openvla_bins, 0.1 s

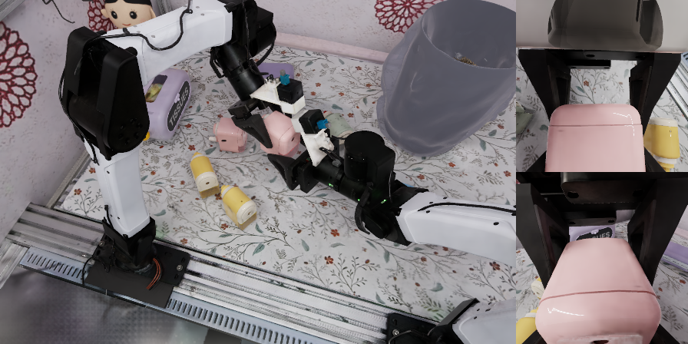R 56 -48 651, -70 -42 58, 69 -61 39, 71. L 37 -77 641, 50 78 36, -68 62 -39, 55. Camera 695, -2 -53 -85

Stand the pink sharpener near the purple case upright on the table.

130 129 128 127 128 128 203 128 128 128 128 128 127 86
